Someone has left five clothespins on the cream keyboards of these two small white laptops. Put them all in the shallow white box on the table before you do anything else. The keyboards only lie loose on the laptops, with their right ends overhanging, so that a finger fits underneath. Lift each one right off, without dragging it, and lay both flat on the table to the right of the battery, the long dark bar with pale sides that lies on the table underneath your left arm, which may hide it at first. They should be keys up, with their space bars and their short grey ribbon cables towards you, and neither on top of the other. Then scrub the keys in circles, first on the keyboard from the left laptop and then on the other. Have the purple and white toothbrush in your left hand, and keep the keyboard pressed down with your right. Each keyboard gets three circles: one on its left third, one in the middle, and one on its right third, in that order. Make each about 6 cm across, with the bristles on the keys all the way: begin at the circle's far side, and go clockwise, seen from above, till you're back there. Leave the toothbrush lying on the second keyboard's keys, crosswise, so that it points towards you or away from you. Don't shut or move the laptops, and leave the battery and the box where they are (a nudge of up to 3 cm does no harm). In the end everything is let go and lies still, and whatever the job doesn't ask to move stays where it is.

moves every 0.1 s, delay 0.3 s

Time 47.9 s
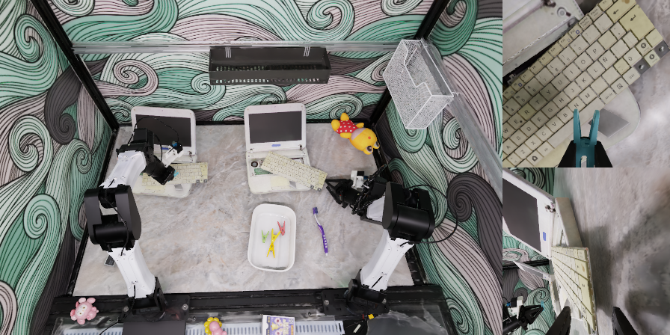C558 R577738384437540567533591477034 L433727383521594526579499439015

L535493482500500501490
L536494480500500501490
L536494481500501501490
L535495480499500501490
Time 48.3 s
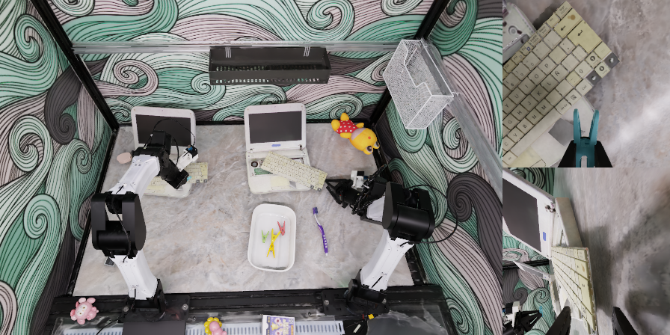C558 R577738384437540567533591477034 L445725378521595524576500435015

L534495480499500502490
L533496478499500502490
L533496476498500502490
L532496476498500502490
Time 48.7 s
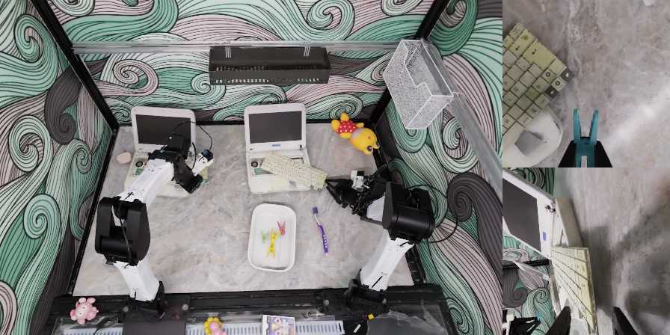C558 R577738384437540567533591477034 L458723373521595523574500432015

L532496476498500502490
L532495477498499502490
L532494477498499502490
L533492479498499501490
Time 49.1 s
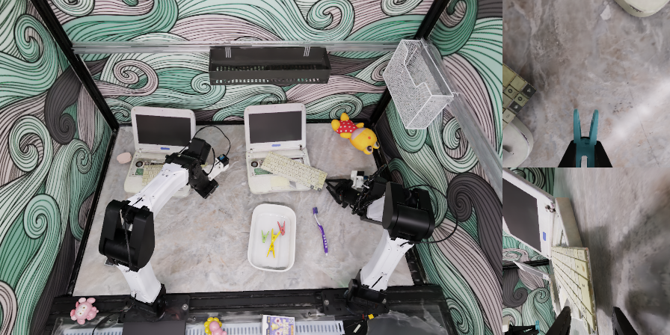C558 R577738384437540567533591477034 L471722367521595522570501429015

L534490482499500501490
L534491484
L534495483499500501490
L533500481498500502490
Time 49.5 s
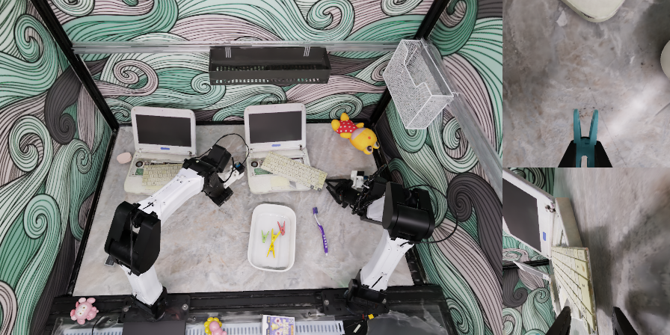C558 R577738384437540567533591477034 L483721360520596518568500426015

L534503482497500503490
L534506483497499504490
L534509483497499504490
L533510482497499504490
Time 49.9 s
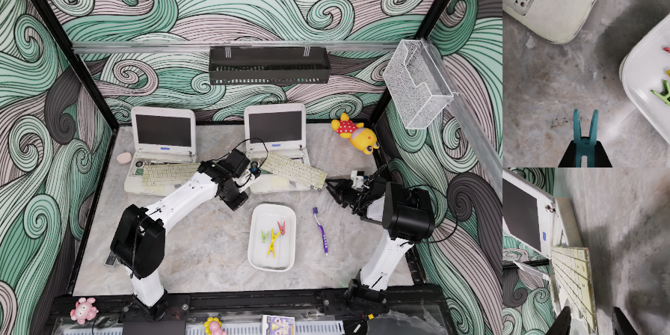C558 R577738384437540567533591477034 L496717355521596518565500424015

L532510482497500504490
L532511483497500503490
L532512483497500503490
L527521485498499504490
